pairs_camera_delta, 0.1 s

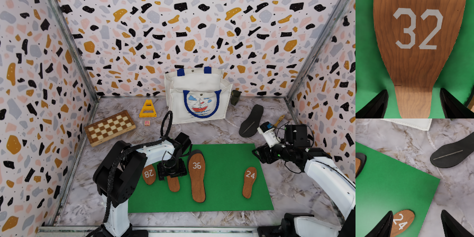R 347 127 857, -29 5 96, 89 -35 29, 68. L -24 254 910, 1 64 77, 98 -17 13, 71. Camera 883, -1 -64 -77

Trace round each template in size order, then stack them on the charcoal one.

R: position x=+0 y=+0 z=+0 rotation rx=+0.0 ry=-0.1 rz=+0.0 grip=+1 | L: position x=+0 y=+0 z=-1 rotation rx=-0.3 ry=-0.1 rz=+0.1 grip=+1
